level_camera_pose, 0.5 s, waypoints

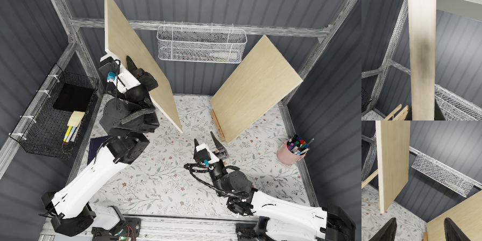R 87 607 339, -31 -18 93, 87 -45 20, 57. L -139 340 418, -34 -25 91, 89 -40 23, 9. Camera 953, 0 82 57, 100 -1 0
R522652335469482593587455520057 L465585355466475591589460523009

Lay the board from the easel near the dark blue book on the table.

R519652336469483593586452520056 L475591362475474593590457512000
